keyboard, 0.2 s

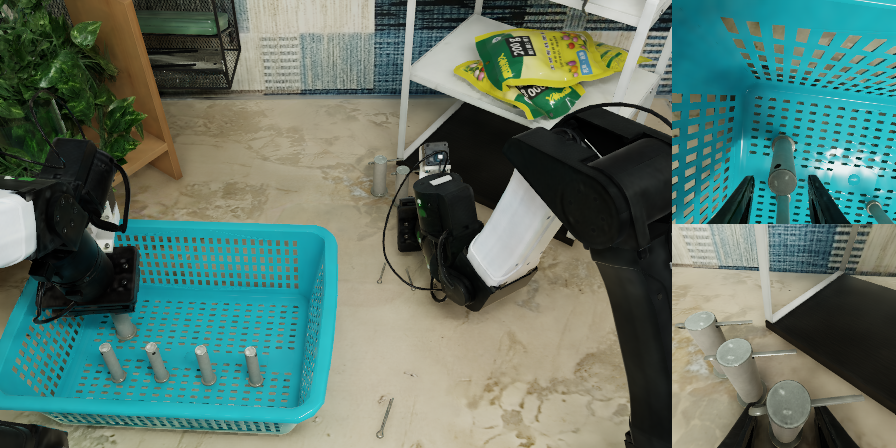R 117 688 701, -7 37 93, 100 0 7, 43. L -276 638 488, -2 95 31, 100 0 6, 42. Camera 713, -1 72 69, 100 2 0

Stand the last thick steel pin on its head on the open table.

R> d1 r6 s13 L> f9 x1
